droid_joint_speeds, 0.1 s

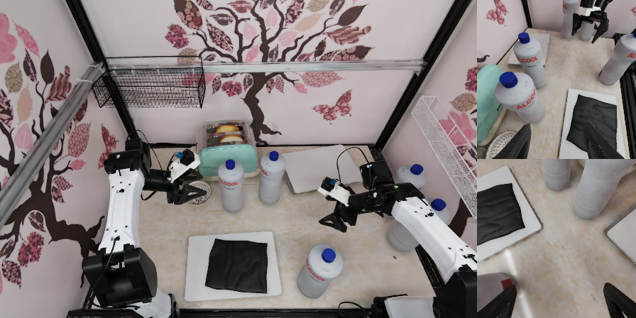R joints 6 76 62 -52 -35 -49, 285 -178 192, 27 60 -75, 89 -44 -4, 94. L joints 11 90 93 -85 61 79, 302 208 317, 23 -84 -49, -96 -27 1, 54. Camera -128 87 918, 66 1 -75, -1 -100 -2

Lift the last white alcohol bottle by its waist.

[-0.54, -0.11, -0.05, -0.70, -0.24, -0.95, 0.00, 0.00, 0.00, 0.00, 0.00, 0.00, 0.00, 0.43]
